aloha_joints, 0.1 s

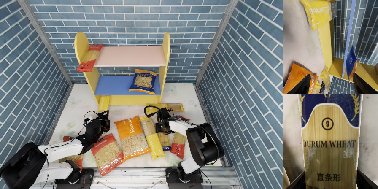R joints 20 90 41 -25 6 19, 280 -222 14, 29 0 -96, -2 -100 0, 75. L joints -36 73 19 32 -22 -101, 318 153 131, 92 -19 -35, 35 -5 94, 73. Camera -123 -65 881, 64 -1 -77, -1 -100 0
[-0.630, 1.269, 0.332, 0.556, -0.391, -1.755, 0.79, 0.342, 1.566, 0.717, -0.434, 0.102, 0.338, 0.81]

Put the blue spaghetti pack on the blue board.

[-0.956, 1.189, 0.181, 0.776, -0.680, -1.715, 0.81, 0.318, 1.470, 0.804, -0.677, 0.083, 0.282, 0.37]
